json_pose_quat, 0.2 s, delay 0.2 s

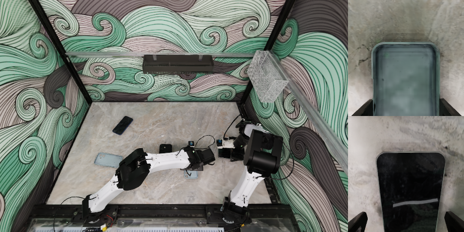R 309 -388 27, 1 13 -99, 99 -15 -1, 92. L 241 -146 27, 40 -4 -92, -1 -100 4, 74. Camera -137 -51 883, 65 0 -76, 0 -100 0
{"right": {"position": [0.309, -0.388, 0.027], "rotation": [0.046, -0.758, -0.649, -0.044], "gripper": 0.092}, "left": {"position": [0.241, -0.146, 0.027], "rotation": [0.019, 0.979, -0.004, 0.205], "gripper": 0.074}}

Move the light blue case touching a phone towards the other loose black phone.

{"right": {"position": [0.314, -0.384, 0.016], "rotation": [0.050, -0.758, -0.649, -0.046], "gripper": 0.093}, "left": {"position": [0.242, -0.145, 0.017], "rotation": [-0.003, 0.977, -0.003, 0.212], "gripper": 0.055}}
